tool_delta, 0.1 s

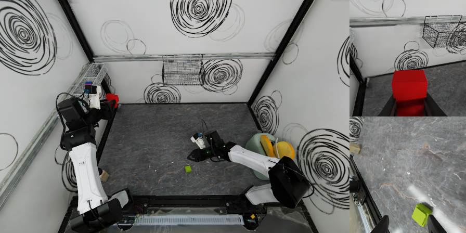R 91 783 349, -73 67 7, 62 63 47, 48. L -295 455 468, 26 22 94, 97 -8 -25, 31. Camera 885, -1 77 64, 100 1 0

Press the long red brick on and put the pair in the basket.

R491503509487490510501 L525459506519496499469
